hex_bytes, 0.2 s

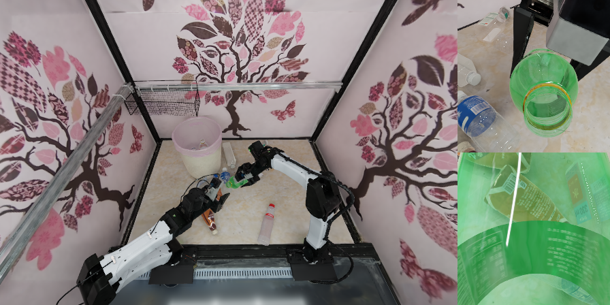R 51 740 433, -65 75 -12, -50 -31 81, 57. L -34 688 348, 64 37 68, 73 1 -69, 53. Camera 897, -1 77 64, 100 1 0

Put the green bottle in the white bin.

8008008008008008007877C180787E7F07CD7FC680
